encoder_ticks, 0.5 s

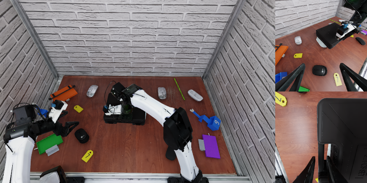R joints 45 120 110 -71 -6 -42, 302 21 128, 2 19 -98, 100 -5 1, 29. L joints 24 53 48 -51 51 46, 250 270 221, 63 -57 -53, -64 -76 5, 91. Camera -119 -43 881, 63 -1 -77, 0 -100 2
2559,3411,3300,1242,1974,1568,29,2319,2652,2599,1467,2626,2569,91

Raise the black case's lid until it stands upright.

2498,3210,3121,1303,1948,1586,30,2060,2708,2604,1592,2279,2295,92
